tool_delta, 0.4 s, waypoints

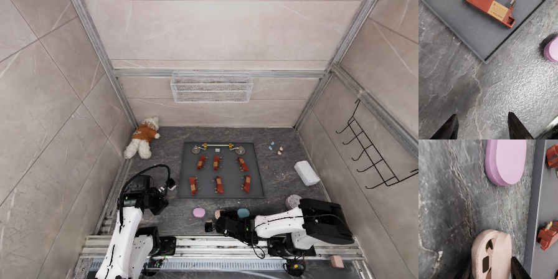R 70 873 243, -35 76 54, -6 -59 80, 40. L -208 793 291, 27 90 35, 70 7 -71, 52. Camera 902, 1 77 64, 100 -1 0

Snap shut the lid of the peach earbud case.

R498500500497498502495 L500500500500500500501
